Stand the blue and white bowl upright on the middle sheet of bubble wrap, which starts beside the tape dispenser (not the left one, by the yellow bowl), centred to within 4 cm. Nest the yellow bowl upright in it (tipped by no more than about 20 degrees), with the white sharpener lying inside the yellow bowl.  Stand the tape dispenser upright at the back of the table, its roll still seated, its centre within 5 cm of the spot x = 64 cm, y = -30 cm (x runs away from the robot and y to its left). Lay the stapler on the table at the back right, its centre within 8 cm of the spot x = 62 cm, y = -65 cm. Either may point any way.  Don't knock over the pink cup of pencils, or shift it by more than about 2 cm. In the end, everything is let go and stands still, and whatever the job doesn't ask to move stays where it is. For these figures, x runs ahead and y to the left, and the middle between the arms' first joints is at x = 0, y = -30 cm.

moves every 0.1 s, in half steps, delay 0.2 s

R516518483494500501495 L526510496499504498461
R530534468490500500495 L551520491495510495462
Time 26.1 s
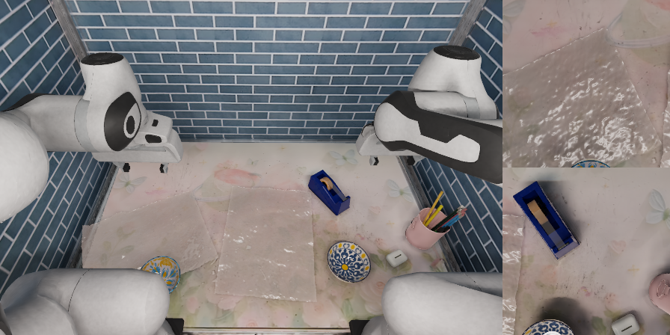C549 R585636370501600504600499500078e585554251 L434640368499600498600501498079e433553254

R543544459486500499500 L570528490495512495479
R540540460488500499500 L567528493497510495500
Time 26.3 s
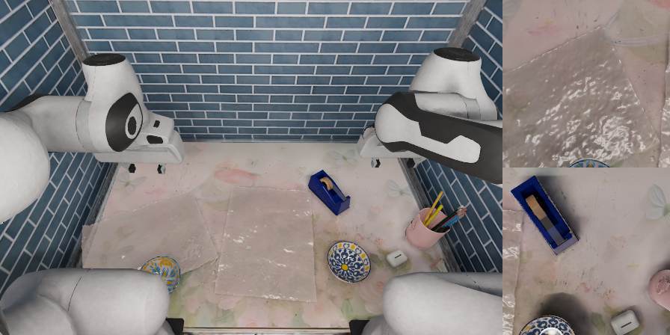C549 R587638367501600501600499499071e585554251 L437641367500600497600500496050e433553254

R538538460486500499500 L563526492497508495507
R538540460486500499500 L566526491495508495500
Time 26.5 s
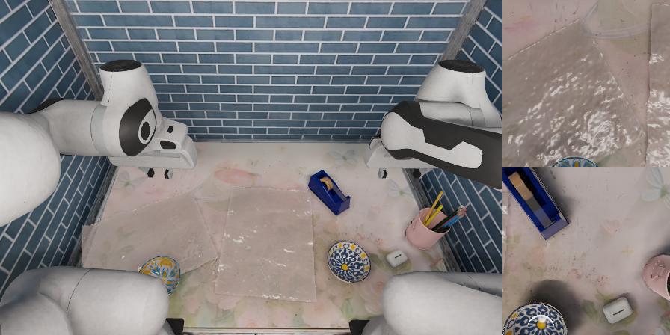C549 R590642364501600497600499499072e585554251 L443643366501600495600499492032e432553255

R539540458484500500500 L565526493495508495500
R538540460484500500500 L565526493495508495500
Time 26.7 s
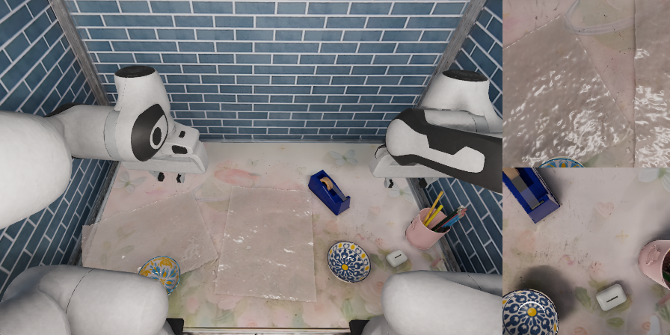C549 R595647359501600491600499499072e584554251 L451647365503600494599497488038e431552257

R538540460482500500500 L565524493495510495500
R536540459482500500500 L565524493495510495500
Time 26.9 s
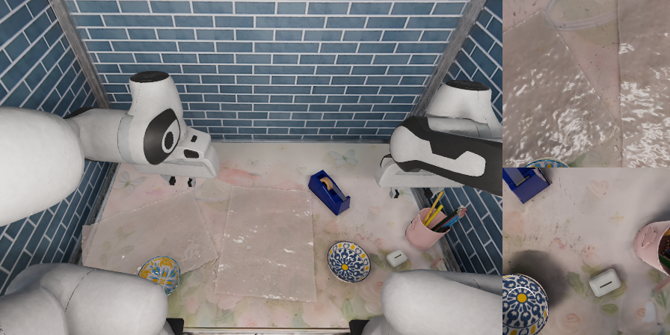C549 R598650355501599486600499499072e584554251 L456649364504600492599495485038e431551259

R535540457480500499500 L565526493495510495500
R537538455480498499500 L563526492495508495500
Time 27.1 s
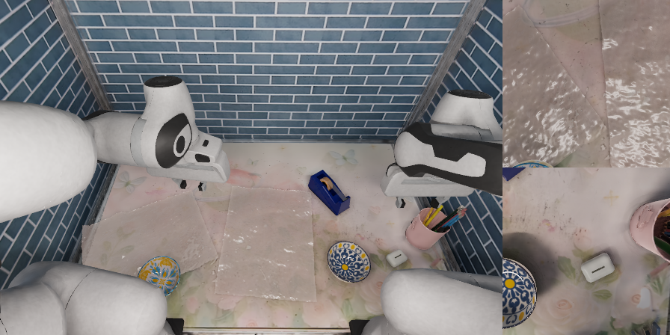C549 R602654351501598480600499499072e584553253 L462652363505599490598493482038e431550263

R535538455482498500500 L566526491496510493500
R537538455484500500500 L566524491496510493500
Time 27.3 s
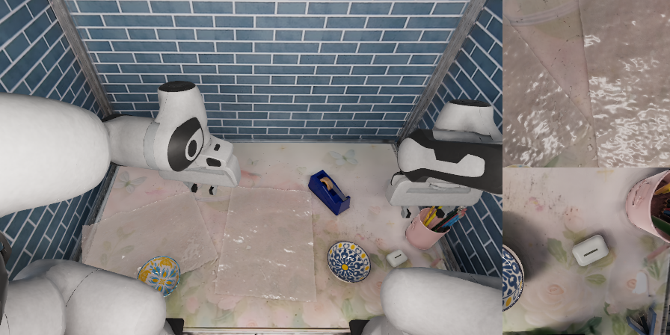C549 R606660345501596470600499500072e584552257 L471655361507599488597491477038e431549268

R537538455484500500500 L566526491495510495500
R537538455484498500500 L565526493495510495500
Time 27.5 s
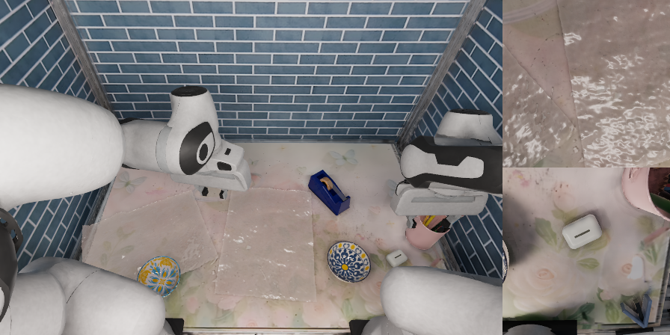C549 R609664340501593464600499500072e584551260 L477657360509599486596488474038e432548272

R537538457486498499500 L566526491496512493500
R537538455488500499500 L566526491496512493500
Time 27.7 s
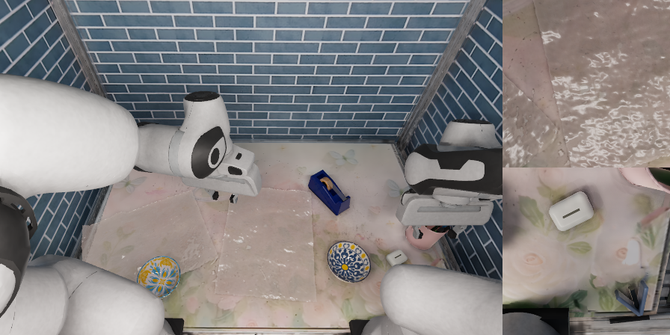C549 R612667336501591459600499500072e584550262 L482660359509598484595487471038e433547275

R537536455490498500500 L564526490495510495500
R537536455490498500500 L566524491497510495500
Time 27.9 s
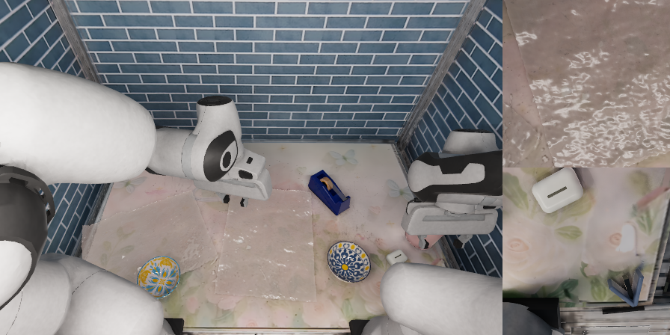C549 R616670331502589454600498501072e584549266 L489662358511598482593484467038e435547280

R537536455492498500500 L566526489497510493500
R538538453492500500500 L566526489497510493500
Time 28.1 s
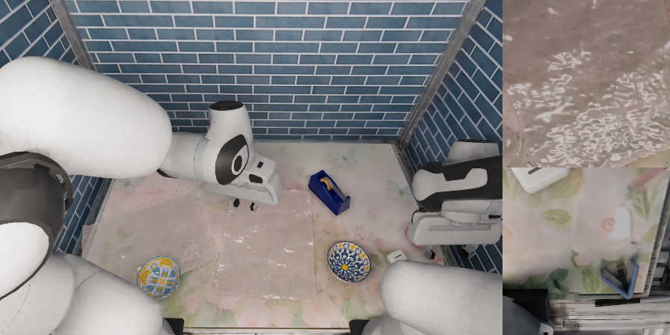C549 R619674326502587450600499501072e585548269 L495665357512597480592482464038e438547284

R539536456490500500500 L564528488495510495500
R537534457485498501500 L566526491495510495500
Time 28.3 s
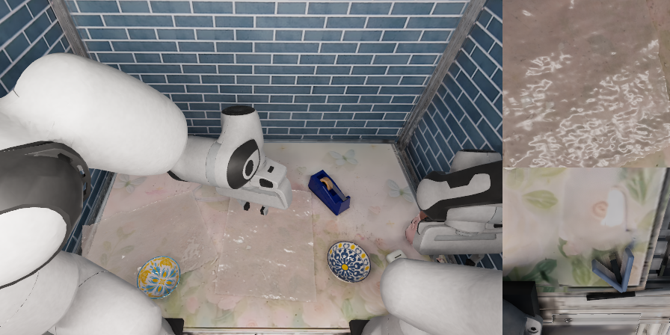C549 R624679320502585447600499502072e587547274 L504668355513597479589479460038e441547290

R521520478490498500500 L566526489497510493500
R509506496 L564526488497508493500
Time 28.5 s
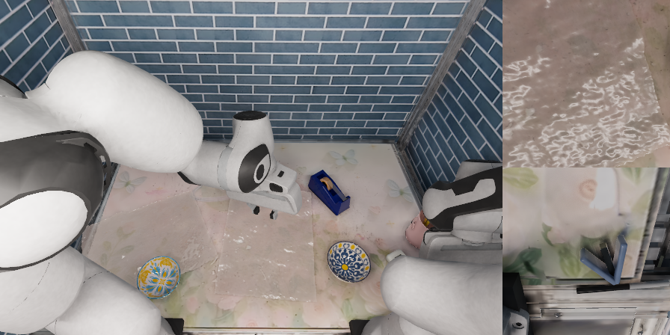C549 R628682315502582443600499502072e589547279 L510671354514596477587477457038e444548295

R501496504 L563528486497506495500
L564526488497506497500
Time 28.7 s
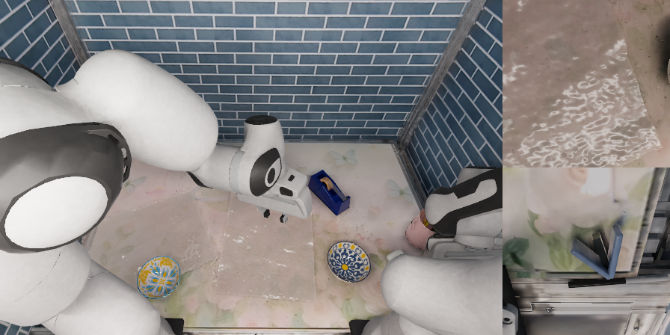C549 R629684313502580440600499502072e591547283 L517674352515596475585475454038e448549299

L566526489499504498500
L564526488499504498500
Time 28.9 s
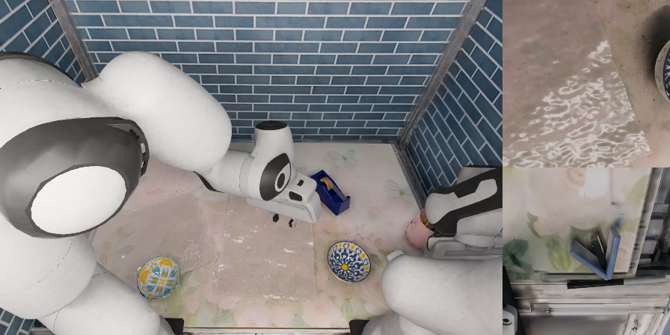C549 R630684314502580441600499502072e590547282 L523676351516595474584473452038e451550303

L539516493
L532514495499504498500
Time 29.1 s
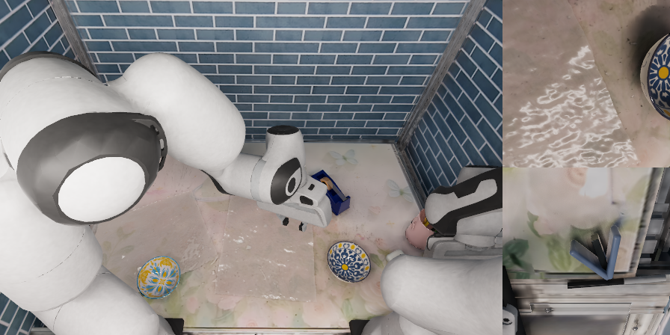C549 R630684313502580441600499502072e590547282 L530679349516595473582472451038e454552307

L532512495499506498500
L541518493499506498500
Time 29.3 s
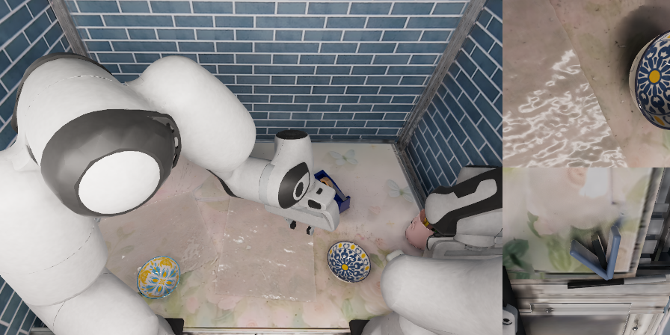C549 R629684314502580441600499502072e590547282 L534681349516595473582471450038e457553309

L530514497
L519508498500504498500
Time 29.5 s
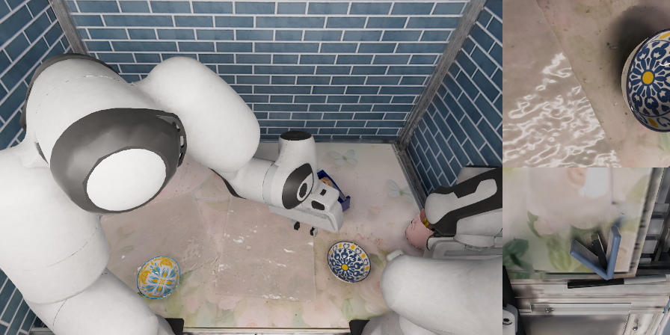C549 R629684313502580441600499502072e590547282 L537682348517594472580470448038e459554311

L517506496499506498500
L520508494497506497500
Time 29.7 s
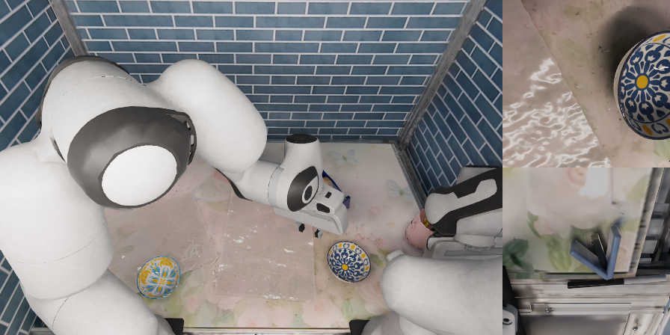C549 R629684313502580441600499502072e590547282 L540683348517594471579470447038e460556313

L519508498
Re506500491 L515506497499504498500
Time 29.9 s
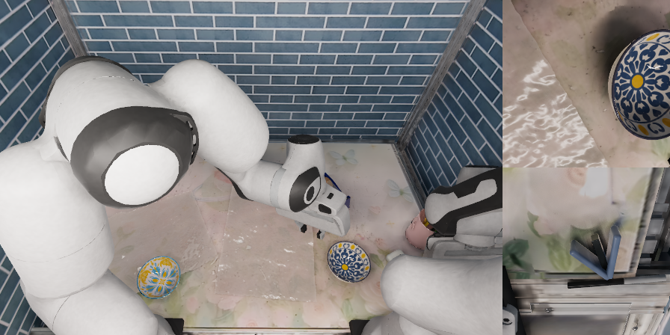C549 R629684313502580441600499502072e590547282 L541683347517594471578469446038e461556313

Re506500491 L515506495
L515508495499504498500
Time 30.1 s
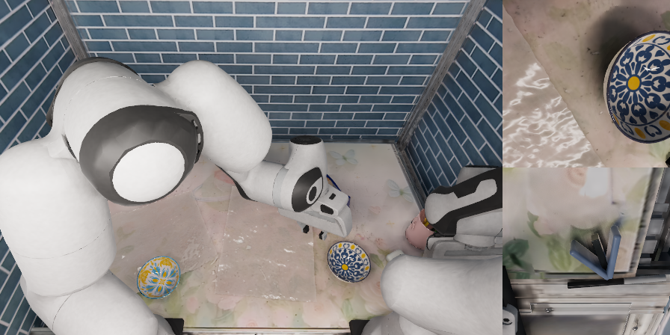C549 R629684314502580441600499502072e591547282 L543684347517594470577468445038e462557315

L513506499
L508502500
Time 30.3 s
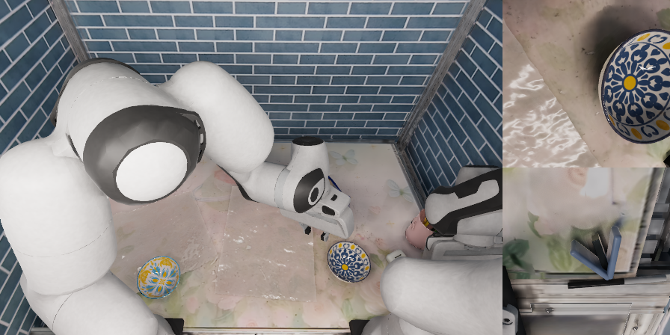C549 R629684314503580440600499502072e591547282 L544685346517594469576467444038e463558315

hold
hold
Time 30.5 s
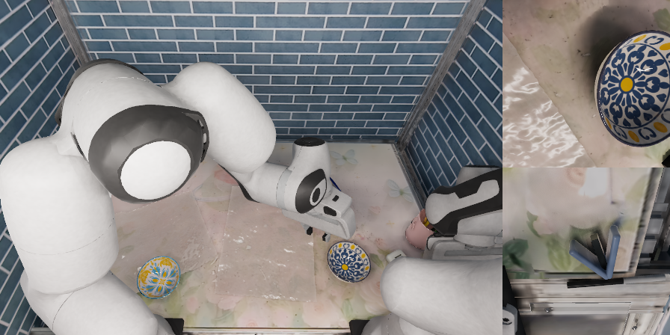C549 R630684314503580440600498502072e591547282 L545685346518593469576467443038e463558316

hold
hold
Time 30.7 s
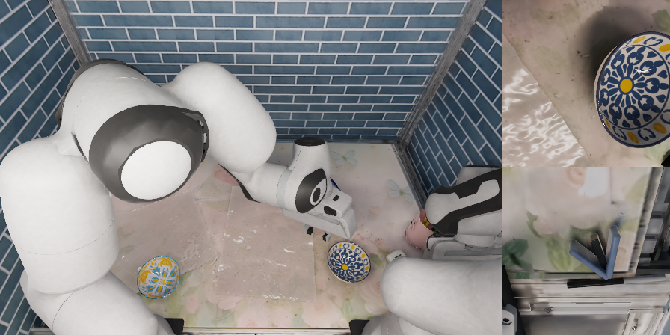C549 R630684314502580441600499502072e591547282 L545685346518593469576467443038e463558316

R505524495502496500500
R508548492501490502500
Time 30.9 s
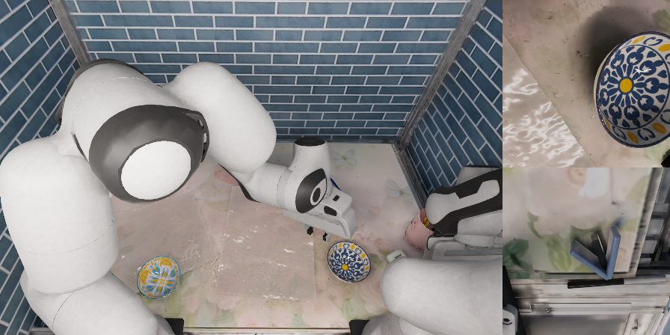C549 R630684314502580441600499502072e591547282 L545685346518593469575467443038e463558316

R509566488501488504500 L518520504502504499500
R512564491501488502500 L533536508505506497500
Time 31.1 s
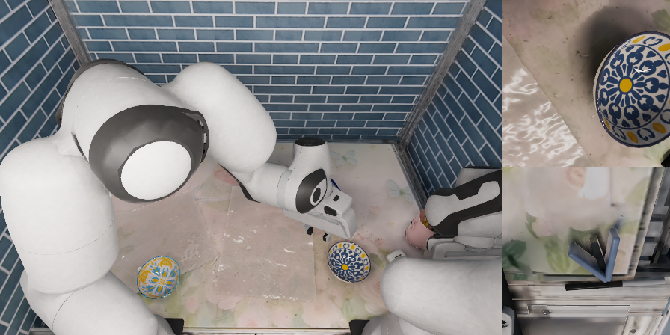C549 R630686313504581441600499505072e593547284 L545685346518593469575467443038e463558316

R516558493503486503500 L543550510509508496500
R513558489503484503500 L540548511509508496500
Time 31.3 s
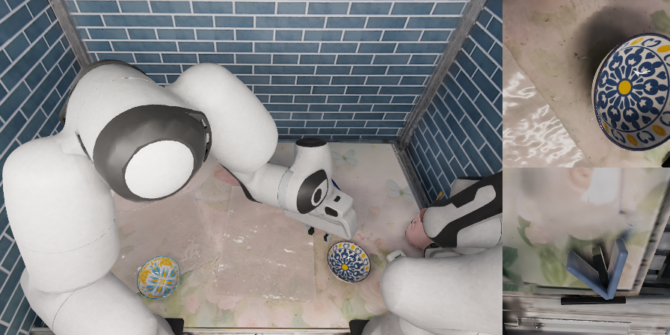C549 R631693312505581442600501510072e597548293 L547687346518593469574467442038e465560318

R511560486503480505500 L537544511511510496500
R513560487503478505500 L535546508514512495500
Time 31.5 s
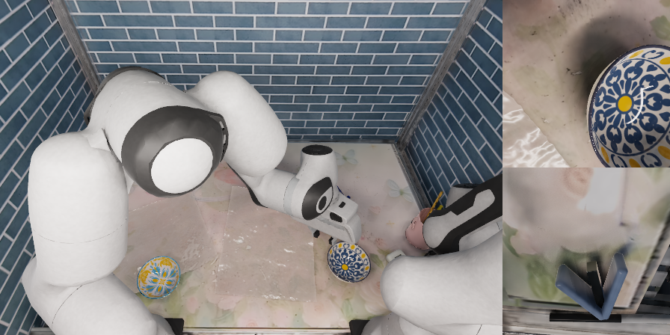C549 R632699311507582443599502515072e601550300 L552693347519594472572467439038e469564322

R513554480501488502500 L524550502511508496500
R512550476 L516550493
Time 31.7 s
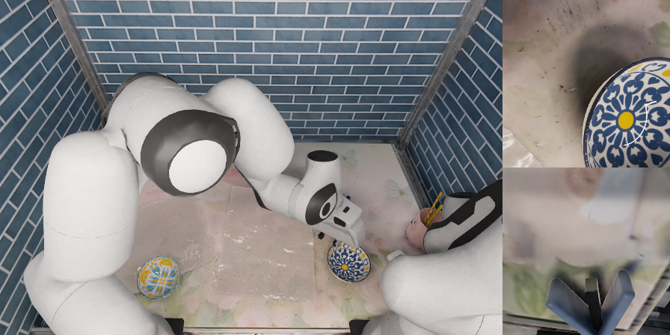C549 R633705309510582444597504523072e605553308 L556697348519595475569469435038e473567324

R507538479 L507540496
R506530485 L509530498
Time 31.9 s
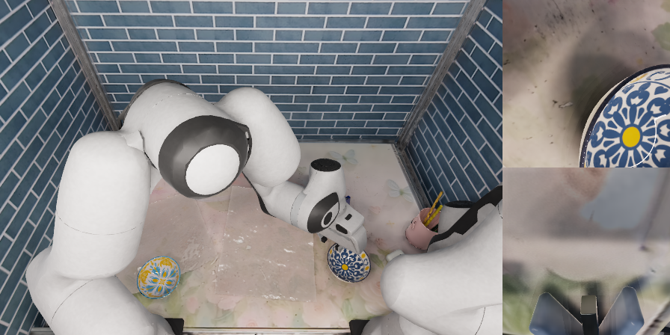C549 R634710307511583445596504527072e609556315 L558703347520595477567470432038e476571326

R504514493502500499494 L504512499500500500494
R502506499502500500494 L502502500500500500494
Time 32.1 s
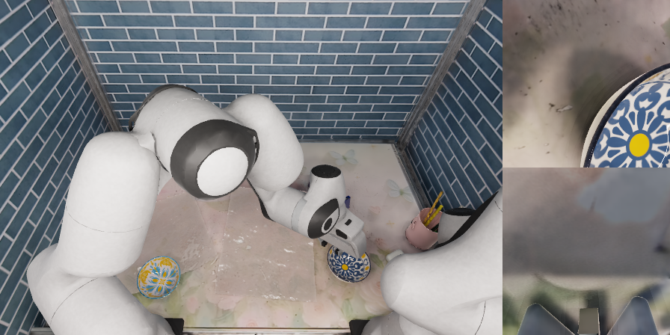C549 R634714305511583445596504527072e612560320 L559707347520595477567470432038e478574327

R500502500500500500487 L499498504500500500487
R500500500500500500487 L498498501500500500487
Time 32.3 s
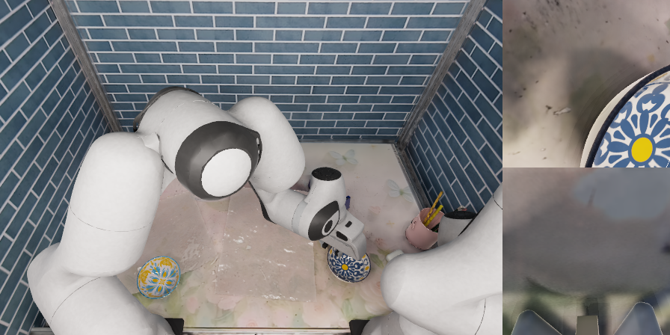C549 R635715304512583445596504527064e613561321 L560708347520595477567470432032e479575328

R500500500500500500487 L498498501500500500494
R500500500500500500487 L498498500500500500493
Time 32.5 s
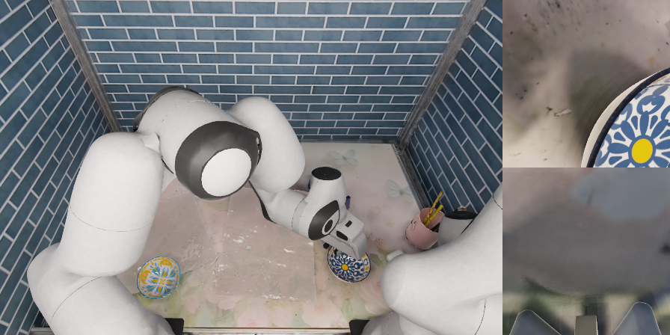C549 R635715304512583445596504527050e613561321 L560708347520595477567470432019e479575328

R500502500500500500487 L498500500500500500490
R500502500500500500487 L498500500500500500494
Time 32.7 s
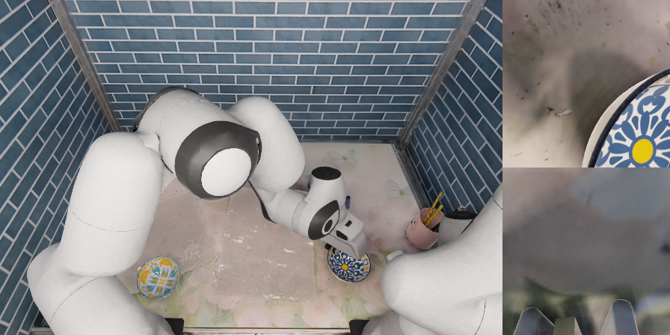C549 R635715304512583445596504527040e613561321 L559708347520595477567470432013e479575328

R500502500500500500487
R500502500500500500494
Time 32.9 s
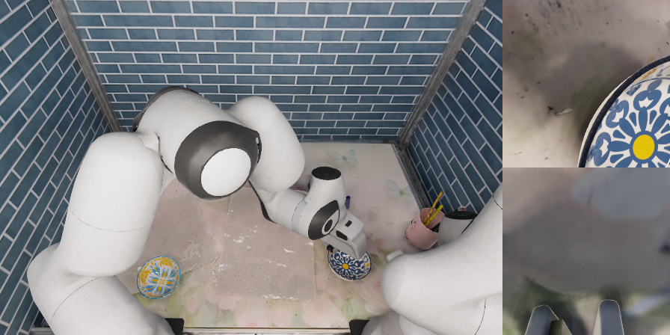C549 R635715304512583445596504527030e613561321 L559708347520595477567470432003e479574328

R500500500500500500494
R488472516499506496494 L490474506502504500504
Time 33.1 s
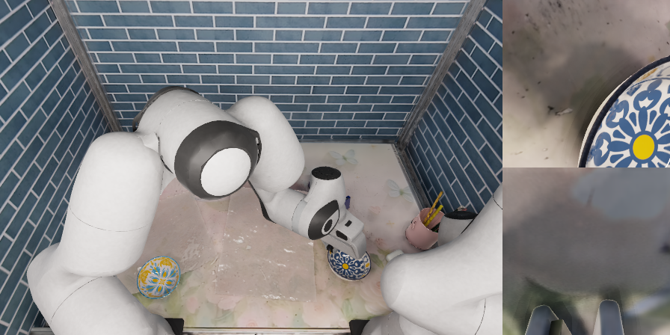C549 R635715304512583445596504527030e613561321 L559708347520595477567470432003e479574328

R476442533498510489504 L481448512500510500500
R455416551497512485500 L464432522500516502500
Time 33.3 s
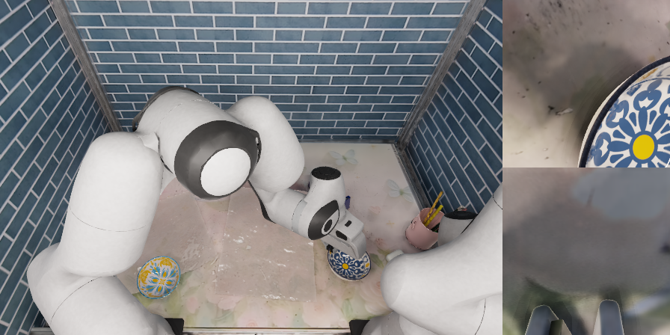C549 R634715305512583445597503526030e612560320 L559707347520595477567470432003e478574327

R444416555498516483500 L455438526498518501500
R454446539496512489500 L470472516500510500500
